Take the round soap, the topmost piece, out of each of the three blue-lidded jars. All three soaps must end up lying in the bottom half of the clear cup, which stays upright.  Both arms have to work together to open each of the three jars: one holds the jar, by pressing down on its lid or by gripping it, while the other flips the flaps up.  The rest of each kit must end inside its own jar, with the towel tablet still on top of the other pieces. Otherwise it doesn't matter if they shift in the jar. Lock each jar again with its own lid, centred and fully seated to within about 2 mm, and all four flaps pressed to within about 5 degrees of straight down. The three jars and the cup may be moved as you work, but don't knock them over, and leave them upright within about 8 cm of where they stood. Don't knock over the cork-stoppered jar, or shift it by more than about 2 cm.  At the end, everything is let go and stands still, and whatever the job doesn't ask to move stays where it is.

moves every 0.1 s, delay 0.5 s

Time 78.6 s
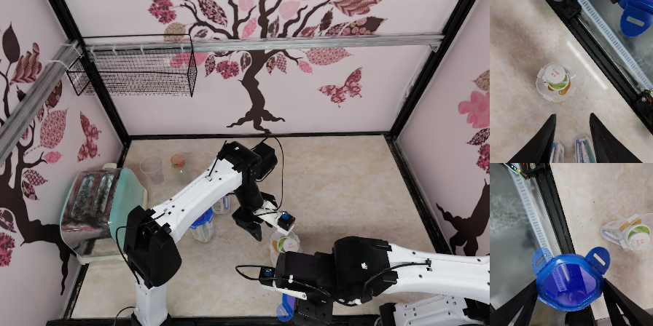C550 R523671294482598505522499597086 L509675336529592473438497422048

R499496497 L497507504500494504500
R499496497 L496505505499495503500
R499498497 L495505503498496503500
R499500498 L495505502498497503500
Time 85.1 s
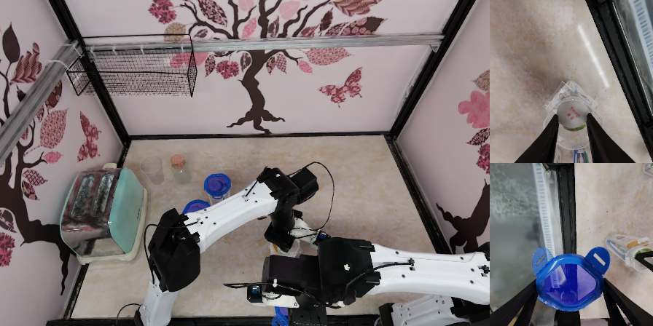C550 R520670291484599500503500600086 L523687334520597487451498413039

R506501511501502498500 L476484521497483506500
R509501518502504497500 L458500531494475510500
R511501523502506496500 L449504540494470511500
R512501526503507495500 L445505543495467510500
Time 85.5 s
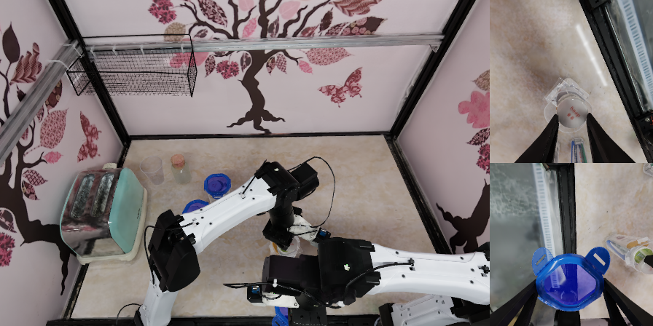C550 R520670291484599500503500600086 L522680333519597487451498413039

R512501527503507495500 L443504543496466508500
R512501528503508495500 L440504542497465507500
R513501530504508495500 L437504541497464507500
R513501531504508495500 L436504541498464507500
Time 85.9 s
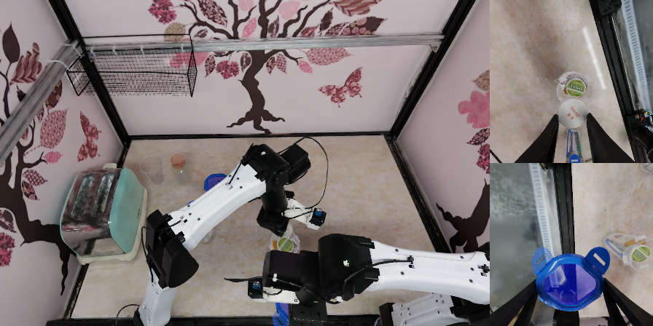C550 R521670293485599501505500600086 L516671340521597491466498406039

R513500531505508495500 L436505541498464507500
R513500531505508495500 L436506541498464506500
R514500531505508494500 L436506541498463505500
R514501532505508494500 L437509543499463505500
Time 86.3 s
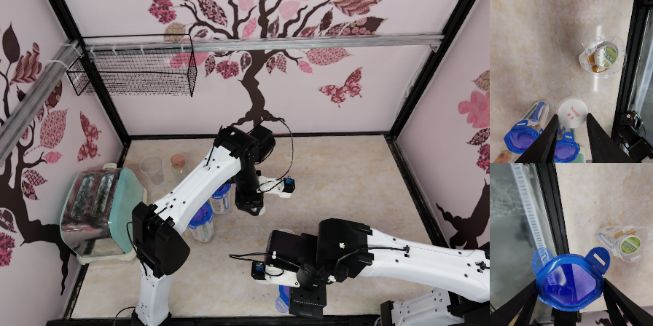C550 R523671301489599502514499599086 L499672355518598495502494400039

R514501532505508494500 L438514545498463505500
R514501531505507494500 L438520547498463505500
R514501530505507494500 L438522549499462504500
R513501529505507495500 L438525548501462503500
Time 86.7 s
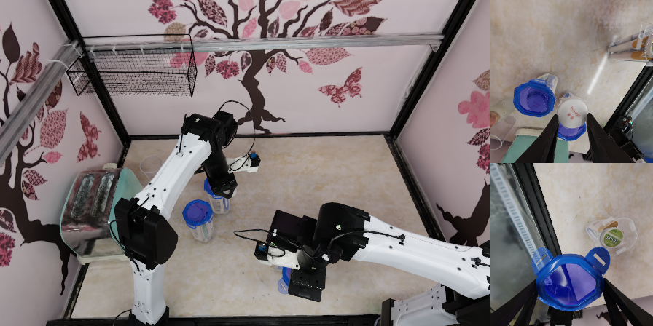C550 R526671310492600506523496597086 L478671369515599502540496408039

R512502528505507495500 L439527547502462503500
R509503526505506495500 L440529547503462502500
R506504523504506496500 L440530548505463502500
R501505518503504496500 L440532546506463501500
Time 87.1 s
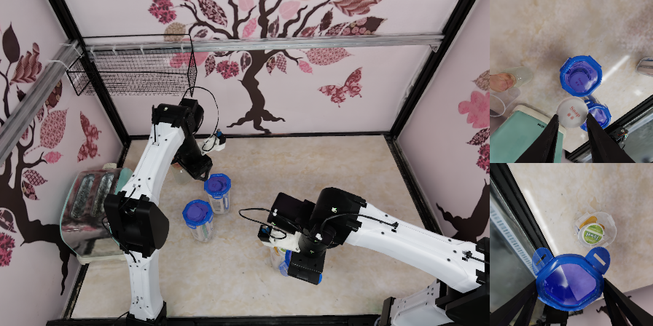C550 R528671319496600509532493594086 L458671383511599509572499430039

R498506514503503497500 L440532544507464500500
R494505512503501498500 L443532542507467499500
R493505511503501499500 L445532540507469498500
R493505510503501499500 L449533531505474498500
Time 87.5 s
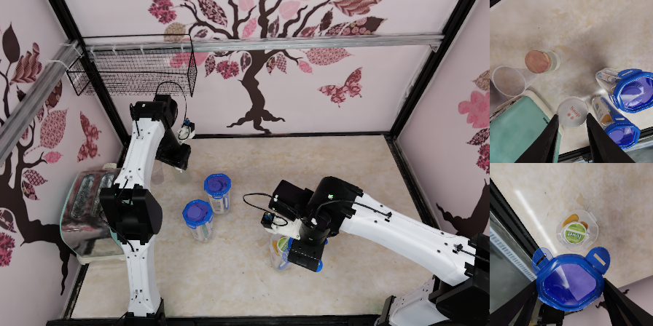C550 R531672326501599511538489592086 L440676396505599515592501462039

R494506509502501499500 L451533522502478499500
R497504508502501498500 L466526514500486500500
R499502507502501499500 L479520510500492501500
R501500505503501499500 L490516506499496501500
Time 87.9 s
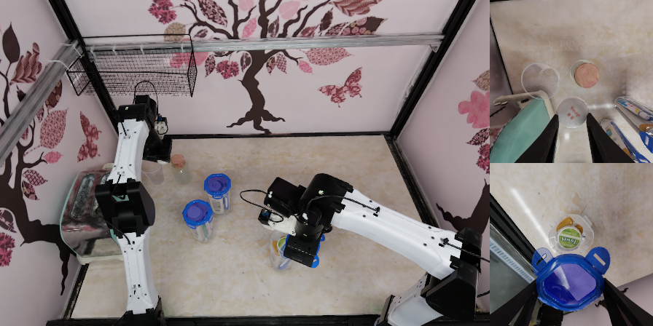C550 R529674329503599511540488591086 L423682408500597523600501496039

R502499504503501499500 L494515505
R503499504503501499490 L494515503
R503499504502502499504 L494515503
R503499504 L495514503
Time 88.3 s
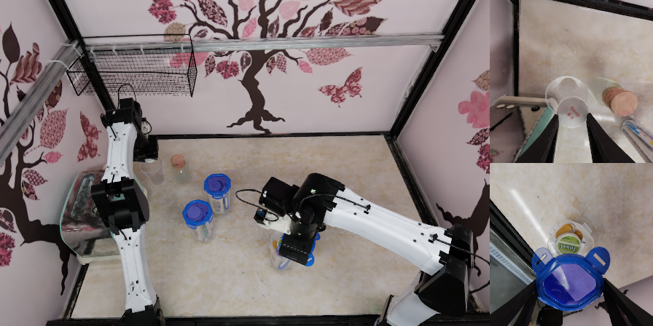C550 R527676331503599511540489591086 L410688413497596527599499516039

R502500503 L497513502
R501500501 L498507501
hold
hold
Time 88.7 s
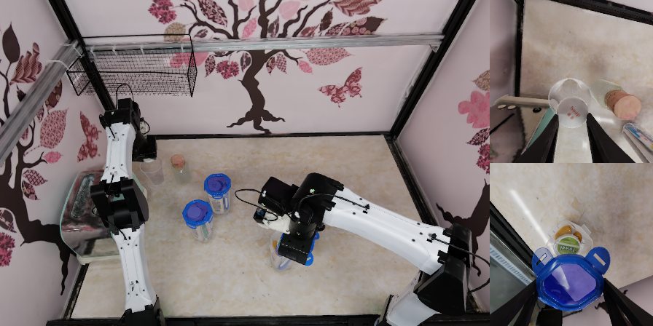C550 R527676331503599512540488591086 L409688414496596527598498518039

R501500500500501500490
R500500500500500500504
R488505506501501500500 L499499505502500500500
R475510512501503501500 L497499509504500501500
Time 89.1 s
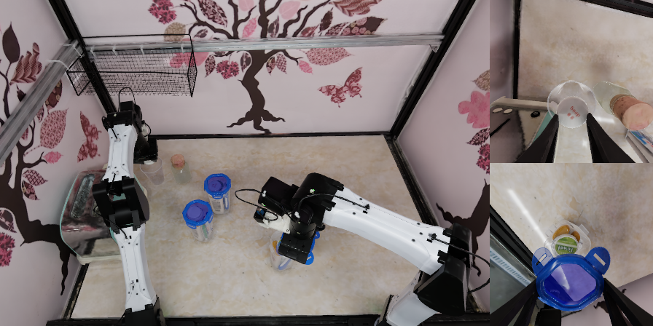C550 R527676332504599513540486591086 L408692415496597525598500519039

R472514515 L497500510505500501500
R473516513 L497502509504500501500
R484513506 L498505507
R491509502 L498503507503500500500
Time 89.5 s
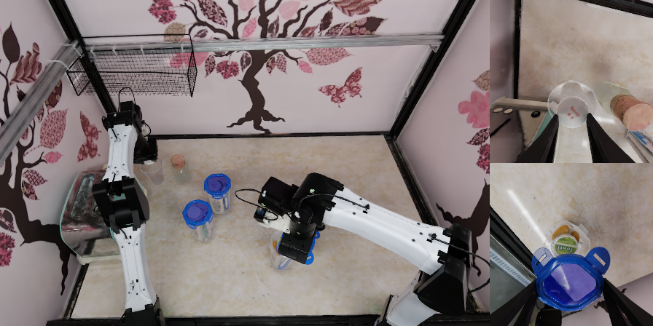C550 R527676332504599513540486591086 L408692415495597525598500519039

R497508499500499500500 L498507506
R501510497499499499490 L498512505
R503510496 L499517502499500499500
R502507496499499498504 L499517501498500499500
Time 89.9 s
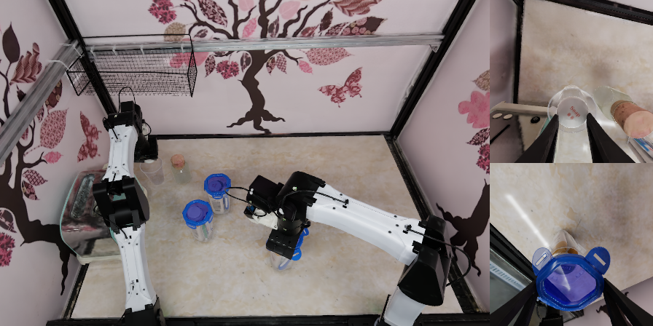C550 R521680336505599513543486589086 L408693417495596529598500519039

R501504497 L499520500497500499500
R501503497 L500527497495500499500
R501503497 L500525496495500499500
R501503497 L500518496496500499500
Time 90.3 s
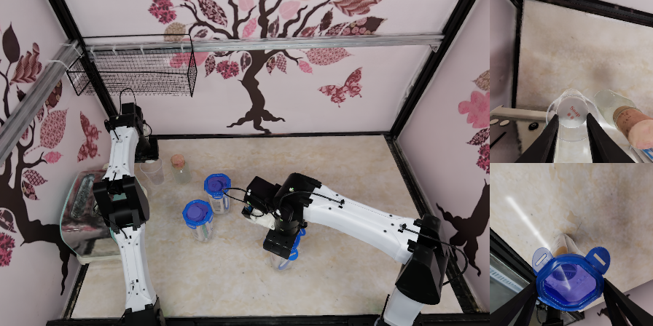C550 R519682337504599514544486589086 L408695419494595530598500519039

R501503497 L500509498
R501502498 L500505499
L500505499
L500505498
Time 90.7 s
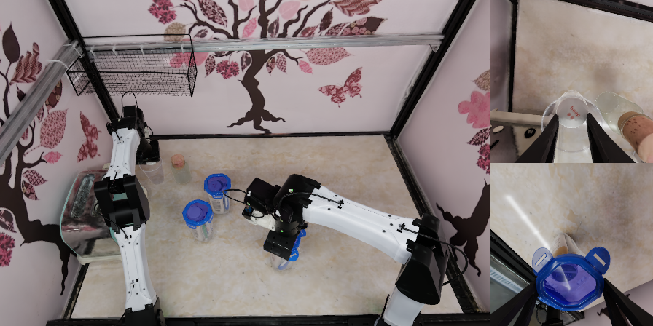C550 R520683336504599514543486589086 L407699419495596528598500519039

L500505498
L500504498
hold
hold
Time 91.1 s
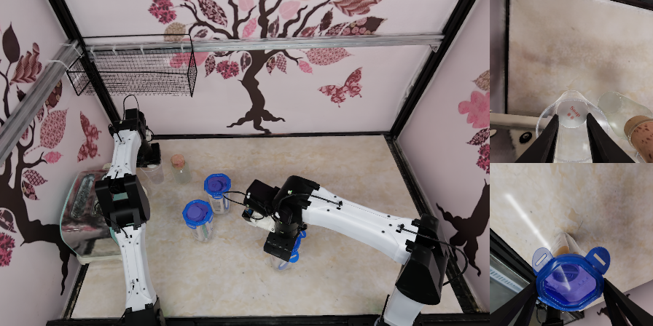C550 R520683336505599513543486589086 L408702419495596527598500519039

hold
hold
hold
hold
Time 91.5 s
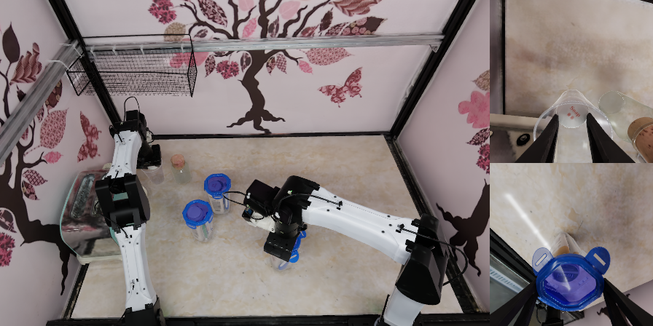C550 R520683336505599513543486589086 L408703418495597525598500519039

hold
L500498500
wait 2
R499502500 L500498500500500500514
R499504500 L500498500500500500506
R499505500
R500505500
R500505500 L500501495497500499500
R501505500500499501500 L501502491496500499500
R501505500499499501490 L502497488494500499500
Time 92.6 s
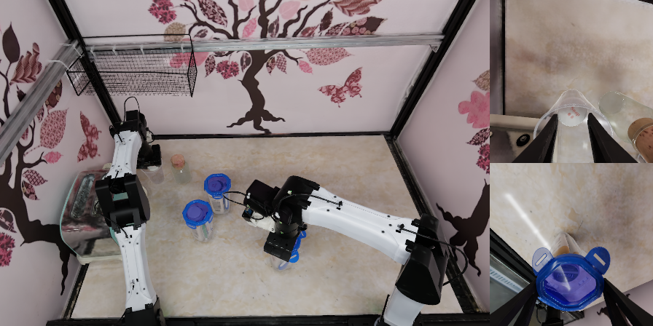C550 R520684336505599513543486589086 L408703418495596526598500519045

R502505501499499501504 L503495485493500499500
R499505501498499502500 L501481497500500500500
R496506500497498505500 L498473510506500501500
R493506500495498509500 L497471507507500503500
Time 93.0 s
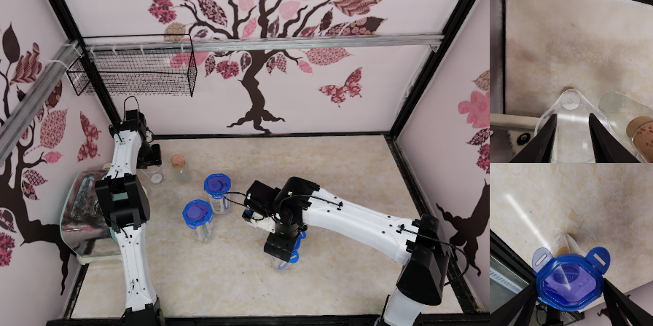C550 R520684336505599514543486589086 L408703418495597525598500519045

R489503500494498514500 L496473499505500504500
R495503500494499515490 L515481485499504504500
R499503501494499515490 L533473480500508505500
R503504501495500512504 L546464472500513505500
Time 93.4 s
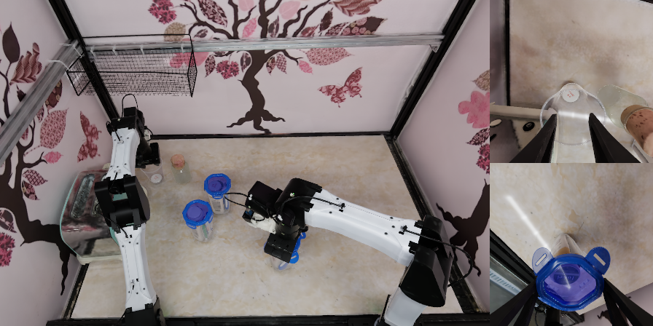C550 R520685336503599514542486590086 L408698416496597524598500519045

R506505501495501508500 L554461467501516504500
R501503500497500505500 L552464459501517503506
R499502499498500503500 L545472451499517502506
R499501499498499501514 L543476446499516501510
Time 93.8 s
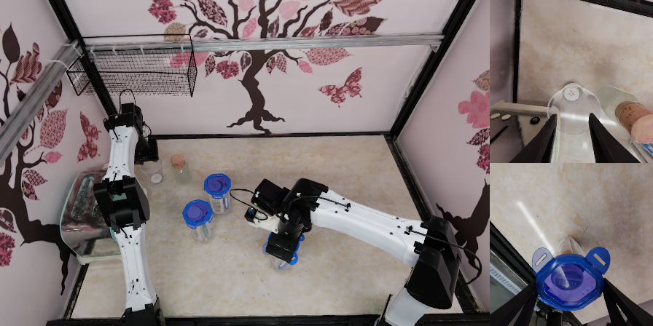C550 R520686335494599510543494590086 L408695415494597525598501519045

R499501499498499501507 L543477444499517500506
R499501499499499501506 L544478441500517499509
L546479440500517498506
L545481437500517498509
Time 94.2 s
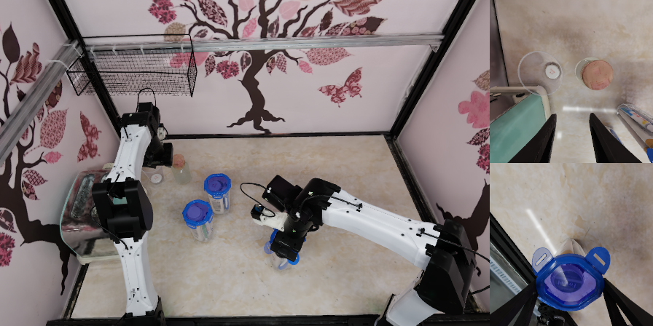C550 R521687336486599507544500590086 L425686402496598521600504503049

L545483435500516497506
L545485432499516496509
L544486431499515496506
L543488431500514496509
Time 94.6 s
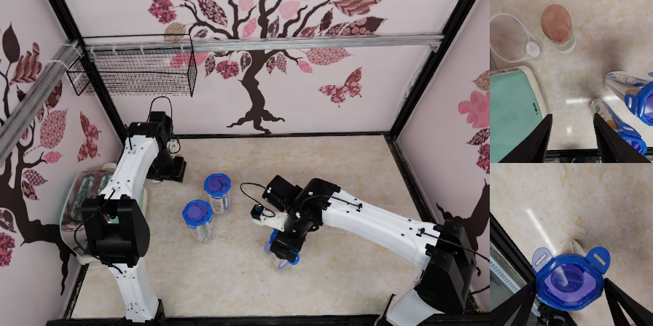C550 R521687336486599507544500590091 L438680383498598518599504487060

L542490430500513496506
L540491431500513496509
L539492434500513496506
L539494436500514496509
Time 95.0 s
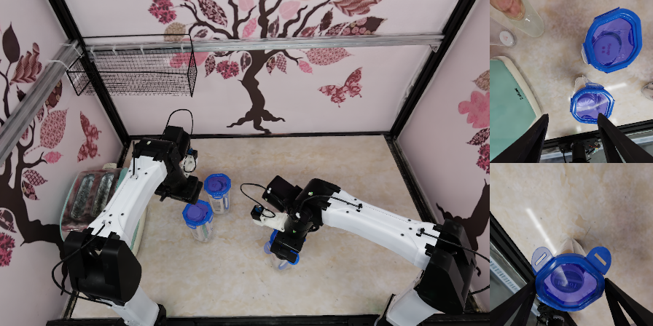C550 R521687336486599507544500590091 L452675362502598518595503469070

L540495437501515496506
L541497437501520497507
L541498439501523498500
L541500442501526499500
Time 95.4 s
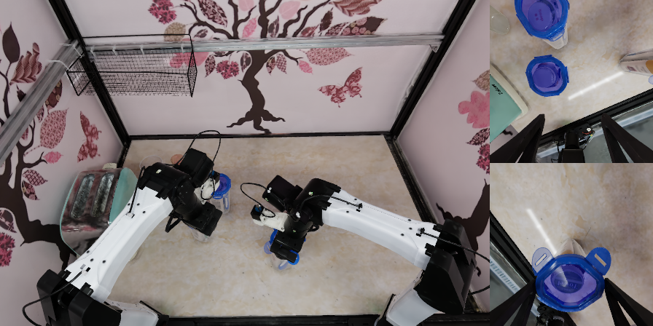C550 R521687336485599506543501590091 L466671341509598519587501451081

L542502445502529500500
L542503450502530500500
L544502454502531499500
L539499461502526498500
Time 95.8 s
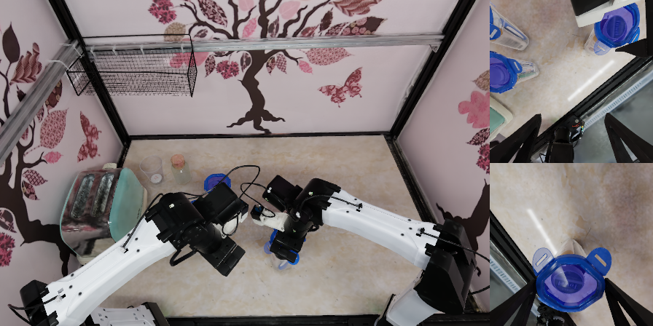C550 R520687336485599506543501590091 L482668319519597517572498430090

L535499465502523498500
L523498478502515498500
L513497489501508498500
L506496497501504498500
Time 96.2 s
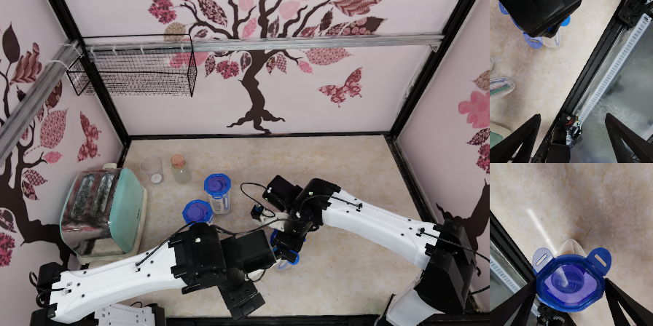C550 R520687336485599506543501590091 L494670299521597509544499410091

L505495499501502497500
L504496499501502498500
L504496499
L504497500
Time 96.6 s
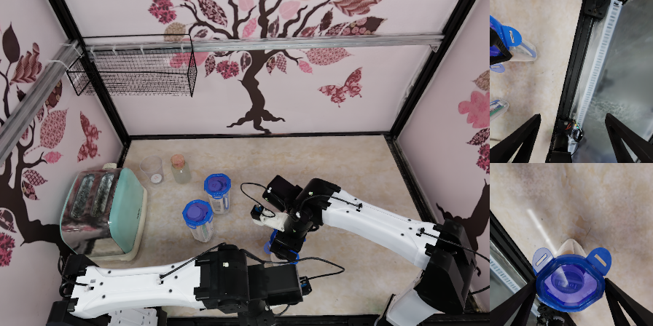C550 R520687336485599506543501590092 L503671289521598505523500403091

L503498500
hold
hold
hold
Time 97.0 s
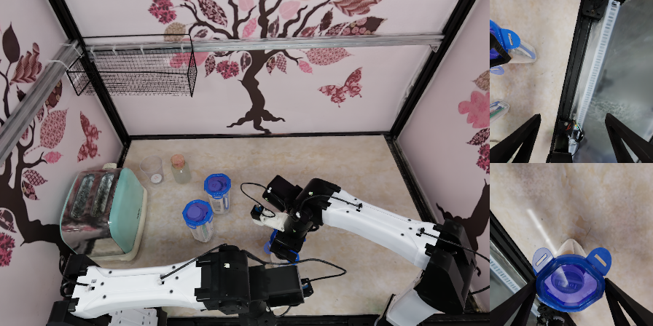C550 R520687336485599506543501590092 L504671289522597505522500402091

R502500499499501499500
R505499497498501498500
R507495495497500497500
R508490494497500496500
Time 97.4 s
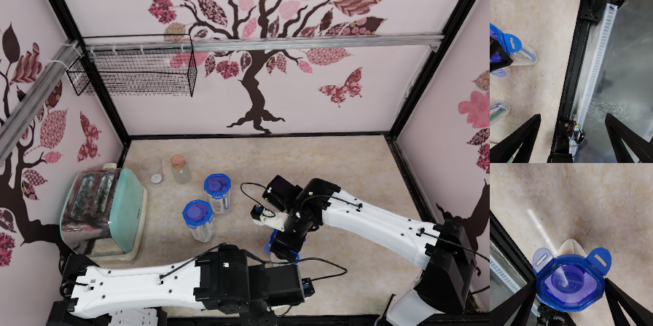C550 R521687336485599506544501590092 L505670289523597505521500402091

R505481497498506498500
R501472502500512499500
R500473505500523500500
R500477507500531499500
R500487506498539498500
R499493508498543497500
R498503508498544496500
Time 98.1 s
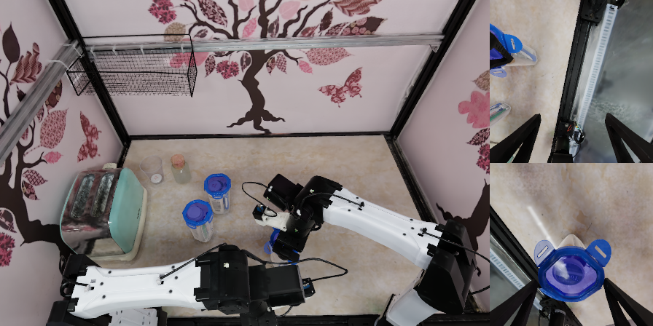C550 R522685335487599504545502589092 L505670289523597505521500402091

R497508507498543496500
R497514504498534495500
R497516502499527494500
R498510502500517495500
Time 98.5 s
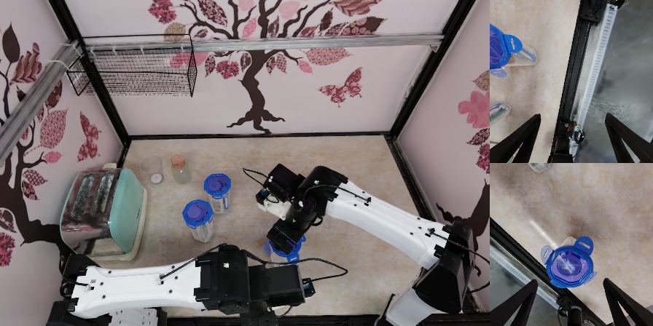C550 R521677337486599507568504573092 L505670289523597505521500402091

R499505502501510496500
R500501503502506497500
R500500503502503497500
R500500503502502497500
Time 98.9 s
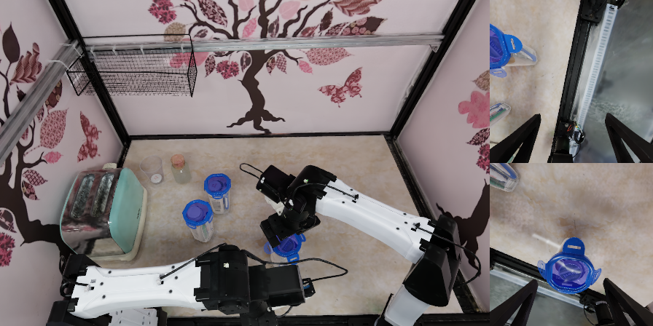C550 R520680338493599507590503544092 L505670289523597505521500402091

R500500503502502498500
R499500502502501498500
hold
hold
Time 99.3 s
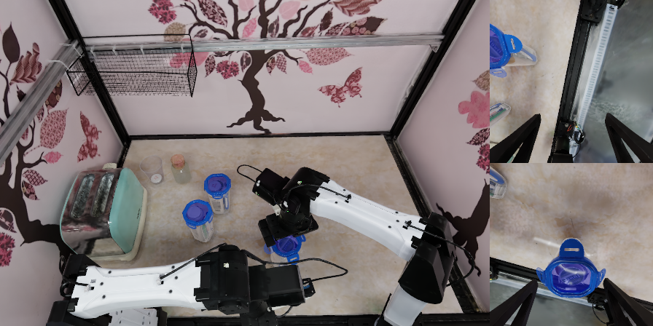C550 R520682338495600506594502535092 L505670289523597505521500402091

hold
hold
hold
hold
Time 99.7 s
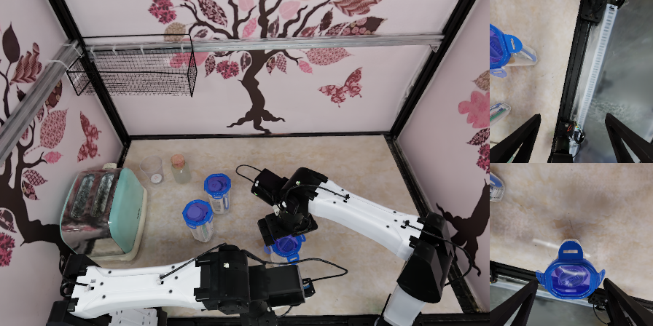C550 R519683338497600508594501533092 L505670289523597505521500402091

hold
R498499499
R497499497500501500500
R494499496500501500494
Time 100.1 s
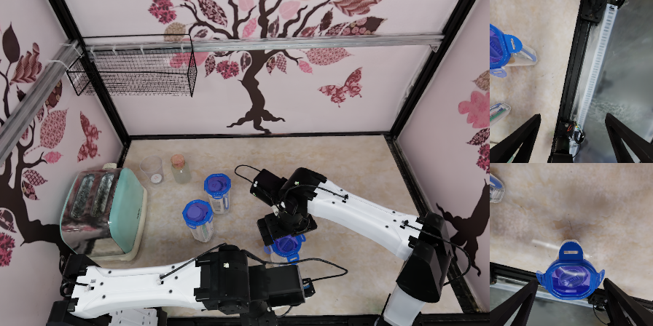C550 R519682339497600509594500533092 L505670289523597505521500402091

R493500496500501500494
R495500498
hold
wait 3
R499502501
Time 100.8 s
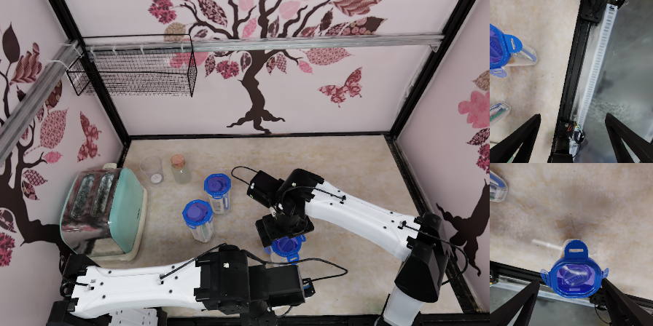C550 R518682337497600509594500533087 L505670289523597505521500402091

R498505501501500501500
R498506501
R500508500
R502509499
R503509499500500499500
R504507500501500498500
R506507500502501496500
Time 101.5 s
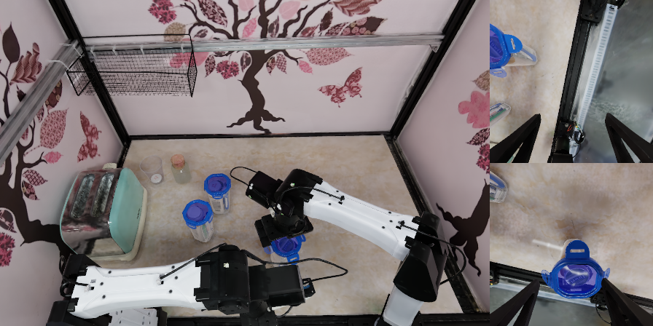C550 R517682338497600509595500532087 L505670289523597505521500402091

R507508500502501493500
R508508499503501490500
R509508500503501487500
R509507500504501485500
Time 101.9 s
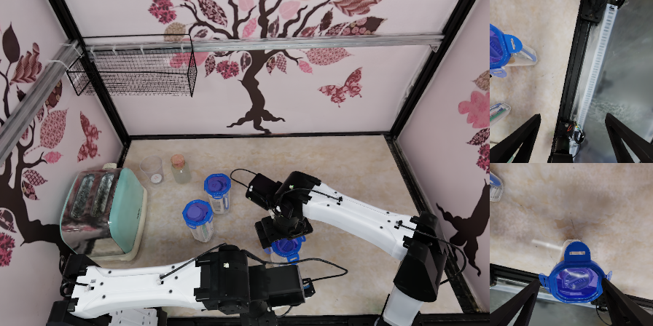C550 R518684337498600509595499532087 L505670289523597505521500402091

R503508499503500486500
R498509499503499487500
R500508499502500490500
R502506499501500494500
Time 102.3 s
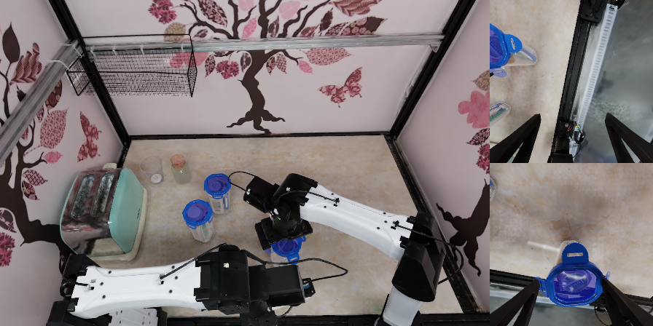C550 R518685338504599512595493532087 L505670289523597505521500402091

R503505499
R503504499
R503504499
R503504499
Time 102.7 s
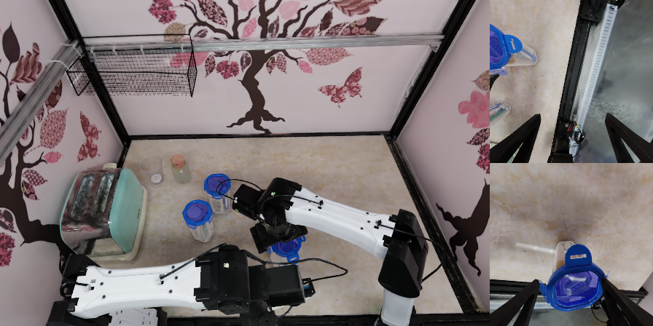C550 R517687338515598516593481532086 L505670289523597505521500402091

R503504499
R503504499
R503504499
R503504499
R502504499
R502504498
R502503498
R501503498
R499502498
R498502497
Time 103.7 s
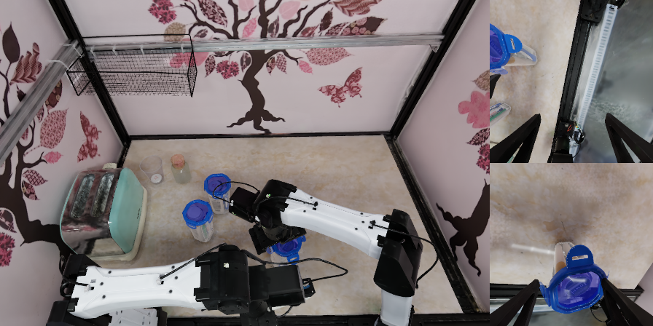C550 R517687338517597517592478532086 L505670289523597505521500402091

R498502497
R498502498
R498502498
R498502498
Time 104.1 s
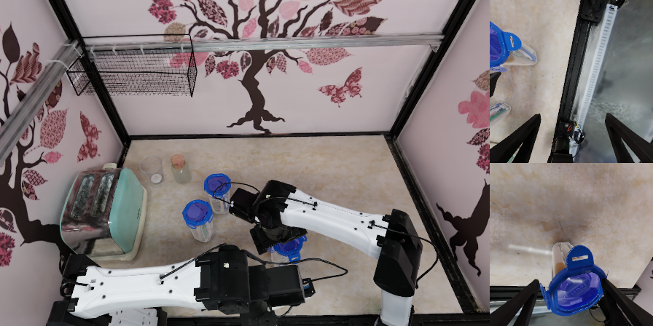C550 R518687338519596518592476532086 L505670289523597505521500402091

R499502498
R499501498
R499502499
R499501499
R496495496496499506500
R493490494493498511500
R491484494491498515500
R489479494491498519500
R494476497494499519500
R499474499497500518500
R500476502500499514500
R498477504503498510500
R499480507505497508500
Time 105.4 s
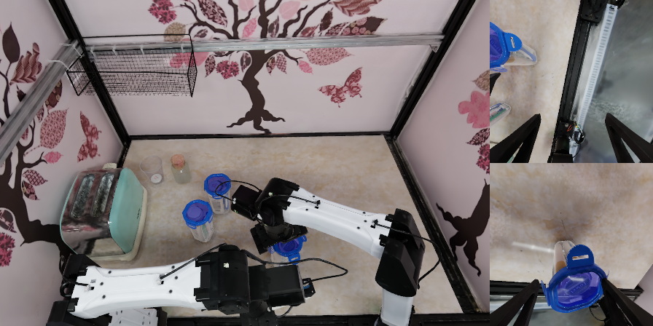C550 R518687338515598514593481533086 L505670289523597505521500402091

R502482509506497506500
R507482510507498505506
R509483511507499504506
R508484510507499504500
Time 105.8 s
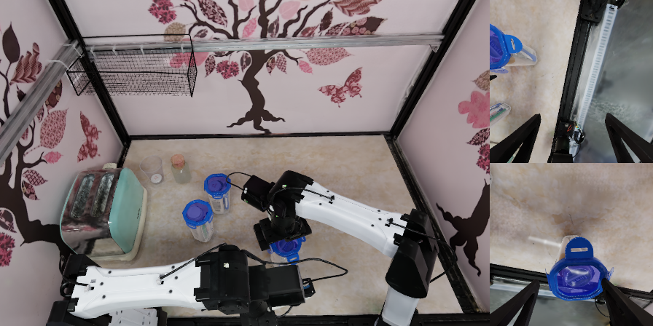C550 R517685336503600504595496531086 L505670289523597505521500402091

R505483509507499504500
R503483508507498504500
R502483508507498504500
R502483508507498504500
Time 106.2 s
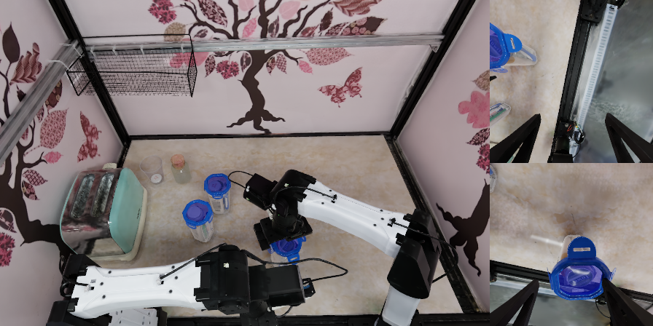C550 R518685336501600503595498532090 L505670289523597505521500402091

R502483508507499504500
R502484508506499503500
R501487506505499502500
R501492505504499501500
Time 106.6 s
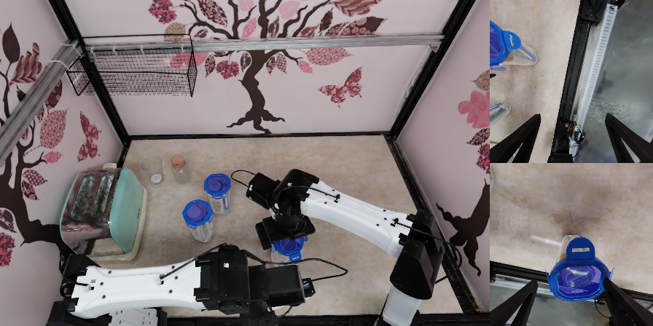C550 R519685336501600503595498532091 L505670289523597505521500402091

R499495504
R499496503
R499496502
R499497501
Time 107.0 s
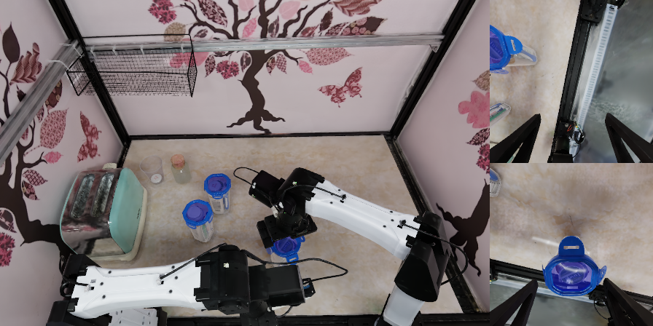C550 R520682337498600505595500532091 L505670289523597505521500402091

hold
hold
hold
hold
